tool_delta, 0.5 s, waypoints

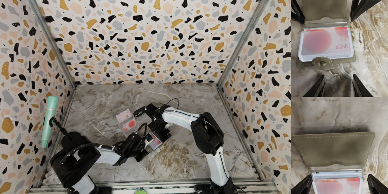R 94 861 434, 1 100 -1, 63 -1 -78, 91. L 13 873 349, 56 74 37, 59 -4 -81, 44. Camera 893, 1 76 65, 100 -2 0

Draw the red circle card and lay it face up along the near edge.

R499503498498501498501 L520489497507508500501
